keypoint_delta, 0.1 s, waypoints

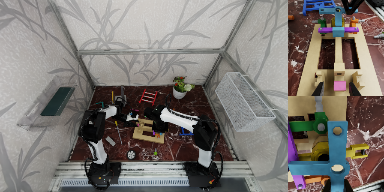R 111 796 332, 18 98 -3, 97 -18 -19, 15. L -64 808 400, 85 51 -15, -18 1 -98, 33. Camera 888, -1 77 64, 100 1 0

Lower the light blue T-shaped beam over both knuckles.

R500500500515498498485504504 L507509495501497496503498504
